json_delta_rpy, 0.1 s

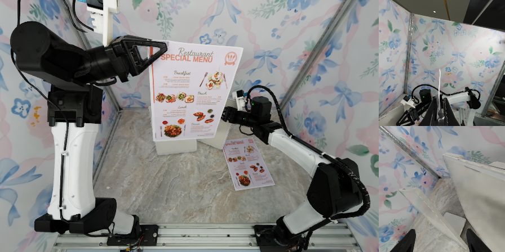R 456 -69 273, 55 79 -26, 49 -56 -66, 64. L 273 135 652, 21 -96 17, -96 -17 20, 8. Camera -51 74 797, 63 0 -78, 0 -100 0

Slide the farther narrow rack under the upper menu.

{"right": {"position": {"x": 4.3, "y": 9.6, "z": -3.3}, "rotation": {"roll": -0.5, "pitch": -2.5, "yaw": 3.0}, "grip": 0.71}, "left": {"grip": 0.00}}
